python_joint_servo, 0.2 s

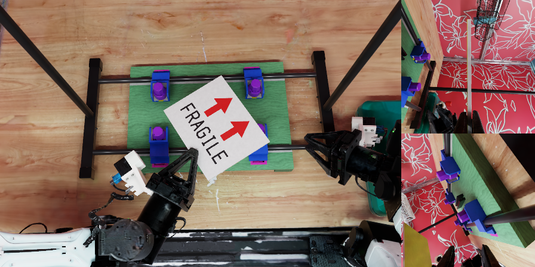R joints -11 48 17 -20 -55 61, 217 -208 104, 51 73 -45, -48 -19 -86, 30. L joints -84 69 13 61 -55 -89, 165 37 205, 87 -49 3, 1 8 100, 4. Camera -7 3 846, 32 3 -95, -1 -100 -3
right.servo_j([-0.192, 0.846, 0.295, -0.356, -0.958, 1.057])
right.gripper.move(0.030)
left.servo_j([-1.474, 1.208, 0.227, 1.071, -0.965, -1.561])
left.gripper.move(0.004)

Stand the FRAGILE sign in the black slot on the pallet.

right.servo_j([-0.054, 0.934, 0.244, -0.047, -1.152, 1.382])
left.servo_j([-1.464, 1.234, 0.196, 1.076, -0.955, -1.533])
left.gripper.move(0.000)
